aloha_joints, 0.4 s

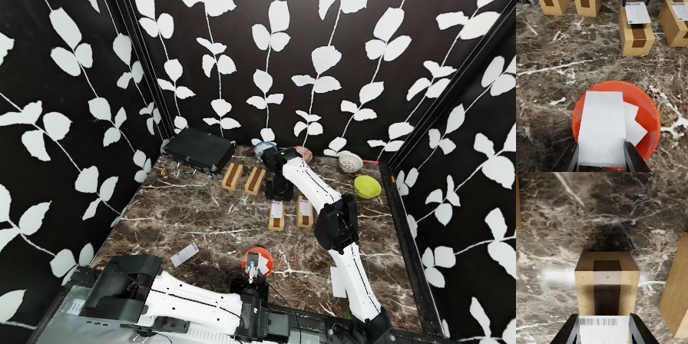R joints 34 142 136 -85 0 34, 398 -46 74, -1 -1 -100, -3 -100 1, 40. L joints -92 96 56 -52 -54 -91, 124 32 94, 80 -1 -60, -3 -100 -2, 40. Camera -61 19 797, 64 2 -77, 7 -100 3
[-1.613, 1.670, 0.972, -0.902, -0.946, -1.585, 0.44, 0.595, 2.479, 2.381, -1.482, 0.005, 0.597, 0.44]

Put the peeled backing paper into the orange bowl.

[-1.593, 1.639, 0.995, -0.952, -0.864, -1.594, 0.30, 0.589, 2.472, 2.328, -1.437, -0.001, 0.580, 0.30]
